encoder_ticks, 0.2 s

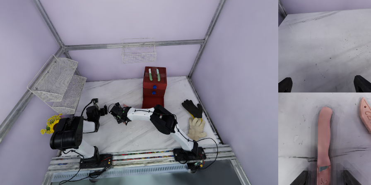R joints 62 134 101 -32 18 33, 302 146 14, 46 20 -87, 41 -91 1, 50. L joints 4 92 20 46 -2 4, 380 326 73, 90 8 -43, 5 -100 -7, 89. Camera -126 19 847, 63 -3 -78, -7 -100 -2
2750,3576,3201,1684,2255,2422,50,2089,3092,2273,2576,2024,2091,89

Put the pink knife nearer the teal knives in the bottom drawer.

2751,3578,3199,1681,2253,2421,50,2089,3092,2273,2576,2024,2091,90
